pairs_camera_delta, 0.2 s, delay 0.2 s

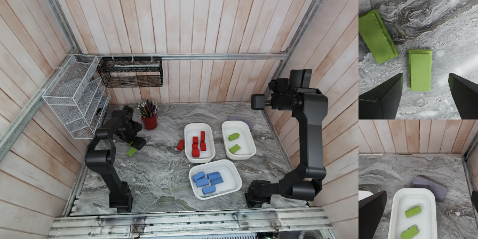R 372 -78 711, -3 -14 99, 100 -2 2, 86. L -263 140 935, 0 64 77, 83 43 -36, 45. Camera 875, 0 -64 -77

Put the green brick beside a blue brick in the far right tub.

R: position x=+0 y=+0 z=+0 | L: position x=-6 y=+2 z=+2 rotation rx=-0.2 ry=+0.0 rz=+0.0 grip=-1
